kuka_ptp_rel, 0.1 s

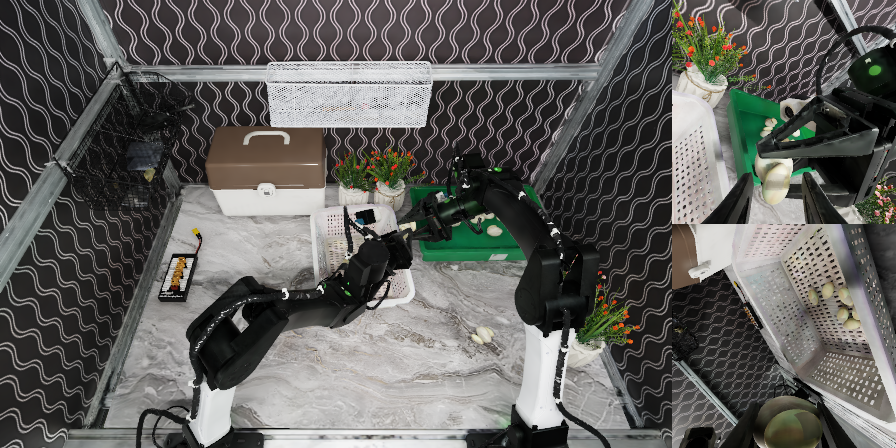R joints 8 122 113 -67 -53 41, 426 -106 189, 1 82 -58, -43 -52 -74, 41. L joints -50 111 65 39 -17 -43, 404 -90 198, 84 -53 -13, -33 -69 65, 37. Camera -124 56 884, 63 0 -78, 0 -100 0

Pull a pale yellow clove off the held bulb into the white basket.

R: GRIP(34.5)
L: PTP_REL {A1 -0.08, A2 0.04, A3 -0.06, A4 0.28, A5 -0.33, A6 -0.14}
L: GRIP(30.7)
